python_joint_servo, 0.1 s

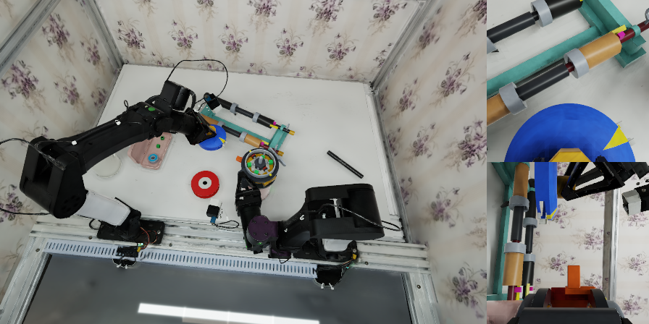R joints 94 97 16 81 77 -92, 140 -30 154, 95 30 2, -2 0 100, 56. L joints -26 80 57 -27 20 20, 306 89 159, 38 -57 -73, -81 -59 3, 30. Camera -188 -47 839, 50 3 -87, 9 -100 2
right.servo_j([1.634, 1.688, 0.286, 1.415, 1.340, -1.598])
right.gripper.move(0.056)
left.servo_j([-0.458, 1.396, 0.989, -0.475, 0.353, 0.342])
left.gripper.move(0.030)

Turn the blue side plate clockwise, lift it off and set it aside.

right.servo_j([1.634, 1.687, 0.284, 1.380, 1.355, -1.579])
right.gripper.move(0.044)
left.servo_j([-0.559, 1.431, 0.752, -0.116, 0.085, 0.051])
left.gripper.move(0.018)
